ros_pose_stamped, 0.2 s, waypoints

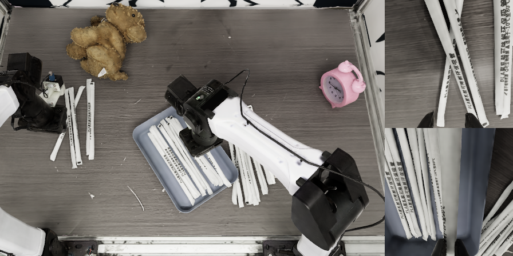R 258 -59 101, -3 -1 -100, 51 -86 -1, 7. L 318 331 60, -1 0 -100, -12 -99 0, 27. Camera 52 -29 843, 32 0 -95, 0 -100 0
right_pose: {position: {x: 0.2584, y: -0.0587, z: 0.1010}, orientation: {x: -0.965, y: -0.263, z: 0.016, w: 0.000}}
right_gripper: {position: 0.0071}
left_pose: {position: {x: 0.3177, y: 0.3312, z: 0.0595}, orientation: {x: -0.998, y: 0.060, z: 0.005, w: 0.002}}
left_gripper: {position: 0.0270}

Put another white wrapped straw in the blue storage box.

right_pose: {position: {x: 0.2591, y: -0.0275, z: 0.0688}, orientation: {x: -0.959, y: -0.283, z: 0.012, w: -0.001}}
right_gripper: {position: 0.0055}
left_pose: {position: {x: 0.3202, y: 0.3230, z: 0.0576}, orientation: {x: -0.999, y: 0.031, z: 0.006, w: 0.002}}
left_gripper: {position: 0.0274}
